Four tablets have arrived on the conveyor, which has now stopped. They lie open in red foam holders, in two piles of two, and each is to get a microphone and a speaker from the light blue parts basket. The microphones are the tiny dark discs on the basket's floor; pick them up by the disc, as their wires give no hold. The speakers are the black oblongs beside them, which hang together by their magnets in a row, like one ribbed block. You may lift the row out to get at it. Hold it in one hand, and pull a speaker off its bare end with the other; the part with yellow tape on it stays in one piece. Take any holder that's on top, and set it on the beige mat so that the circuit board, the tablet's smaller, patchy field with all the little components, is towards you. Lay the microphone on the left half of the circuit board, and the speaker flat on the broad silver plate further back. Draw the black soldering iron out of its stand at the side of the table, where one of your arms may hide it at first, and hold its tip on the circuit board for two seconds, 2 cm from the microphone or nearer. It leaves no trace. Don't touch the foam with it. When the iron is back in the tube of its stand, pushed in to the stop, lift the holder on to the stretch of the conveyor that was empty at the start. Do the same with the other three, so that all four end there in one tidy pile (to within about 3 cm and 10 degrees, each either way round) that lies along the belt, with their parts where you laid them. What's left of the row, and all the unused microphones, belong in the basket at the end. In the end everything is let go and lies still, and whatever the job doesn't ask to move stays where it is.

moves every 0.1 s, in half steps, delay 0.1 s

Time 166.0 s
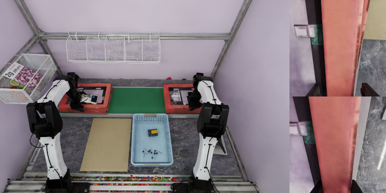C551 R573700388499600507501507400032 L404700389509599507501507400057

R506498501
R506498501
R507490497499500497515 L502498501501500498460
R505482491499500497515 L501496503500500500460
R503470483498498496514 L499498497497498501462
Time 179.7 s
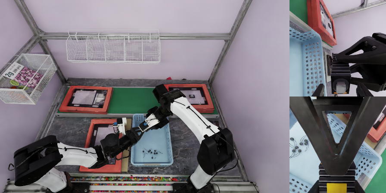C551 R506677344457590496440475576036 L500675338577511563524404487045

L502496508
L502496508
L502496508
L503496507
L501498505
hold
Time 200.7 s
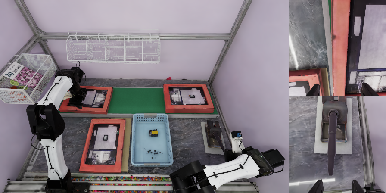C551 R601683311513583554599489493036 L405688386490599508506493600056

R487488518513492501500
R485488517513492501500
R486488515513492501500
R488492512509494501500
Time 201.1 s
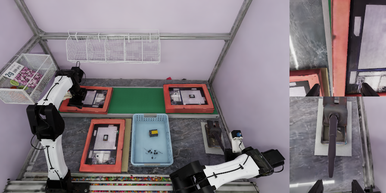C551 R601682312512581558599489495036 L405688386490599508506493600056

R491496507506496501500
R496498502
hold
hold
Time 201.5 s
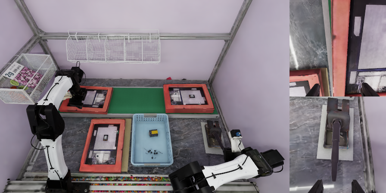C551 R600681313511579561599489497036 L405688386490599508506493600056

hold
hold
R515506509499510497500
R530512520501516494500
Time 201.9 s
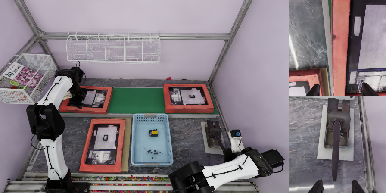C551 R600681313511579561599490496036 L405688386490599508506493600056

R532532540502518492500
R532548556503516490500
R525552552501512491500
R525544543501510491500
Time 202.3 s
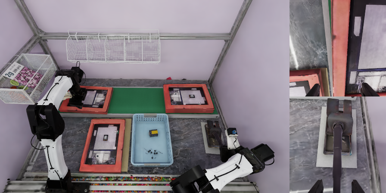C551 R599690321510578561599491495036 L405688386490599508506493600056

R525534529499508495500
R516530519497504498500
R514518511496504495500
R515508507497504493500
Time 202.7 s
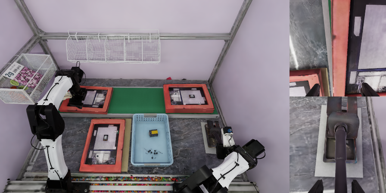C551 R599695324509579560600493495036 L405688386490599508506493600056

R514502504498506492500
R515500502499506495500
R513500501499506495500
R513500501499504495500
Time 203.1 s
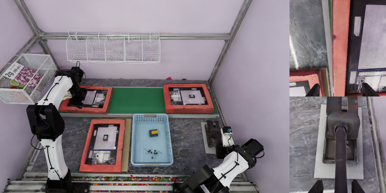C551 R599695324510579560599492494036 L405688386490599508506493600056

R511500502499504495500
R506500501
hold
hold
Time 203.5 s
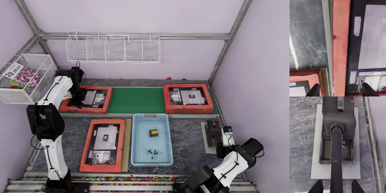C551 R601695324513579559599490493036 L405688386490599508506493600056

hold
hold
hold
R496500500500500500464
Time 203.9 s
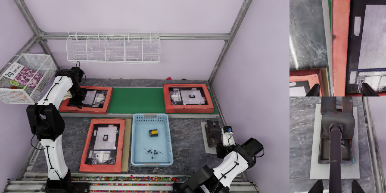C551 R601695324513579559599489492036 L405688386490599508506493600056

R493500500500500500464
R496500500500500500486
R497500501500500500487
R497500501499500502487
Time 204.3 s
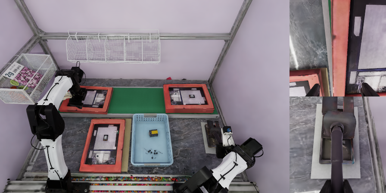C551 R600695324513579559599489492014 L405688386490599508506493600056

hold
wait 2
R489498487498494503490
R480494474497490505490
R476486462499490506490
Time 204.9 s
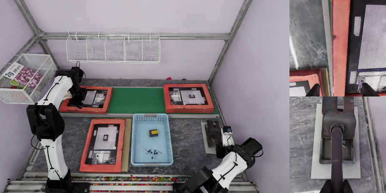C551 R600695324513579559599489493014 L405688386490599508506493600056

R475478457500490504490
R474474454500490504490
R475472457500490504490
R475472460501488505490
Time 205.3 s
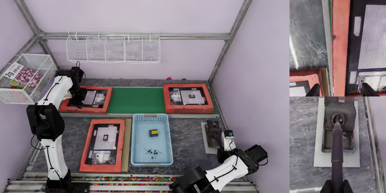C551 R599693316513580559599489493014 L405688386490599508506493600056

R477472461502488504490
R477472461504490505490
R474470461504490505490
R475456464502496508490
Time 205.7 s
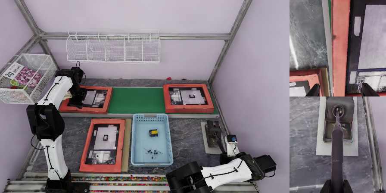C551 R598690309512580558599490493013 L405688386490599508506493600056

R476440469501500510490
R477414500497496512490
R475400527492492516490
R455414576484474519490
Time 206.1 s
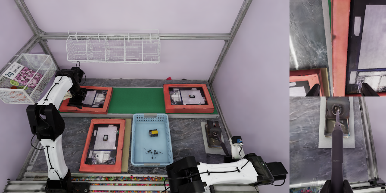C551 R597677307511582557599490495013 L405688386490599508506493600056

R439442606477464523490
R413466614472460523490
R407472608471464518490
R398474593473470510490
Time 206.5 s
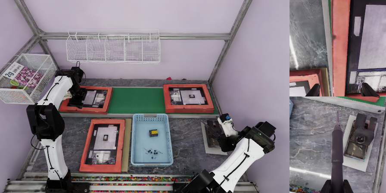C551 R584670328486588546596501528013 L405688386490599508506493600056

R389470585479472504490
R379476570481474500490
R373478564482474499490
R366480548484476495490
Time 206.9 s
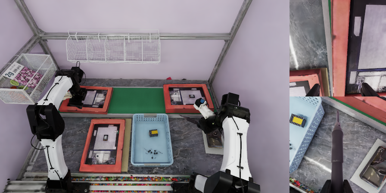C551 R561666342475592532586506551013 L405688386490599508506493600056

R364480537487478495490
R360482516491480492490
R359484506493480491490
R357486494495480492490
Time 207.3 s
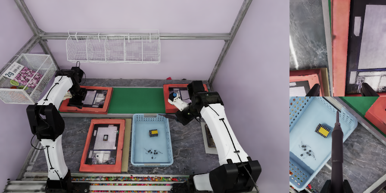C551 R534664346473594521573506568013 L405688386490599508506493600056

R357486489495482492490
R361488475498482492490
R362488466500484493490
R370490445501484494490
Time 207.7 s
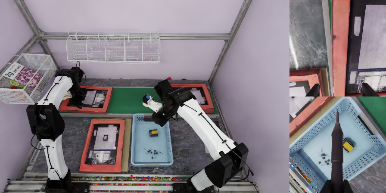C551 R508662340473595515560505580013 L405688386490599508506493600056

R377488433503486495490
R385490420505486496490
R389490413507486497490
R386492411507486500490
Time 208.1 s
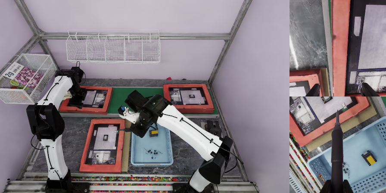C551 R486661325472595511547503588013 L405688386490599508506493600056

R380490412506486501490
R376488419510486511490
R373486424513484522490
R408548459511490516490
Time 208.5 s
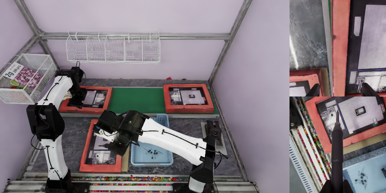C551 R466661306468594509533502594013 L405688386490599508506493600056

R434606493508496510490
R478624513503502495490
R504600516501504491490
R493540519
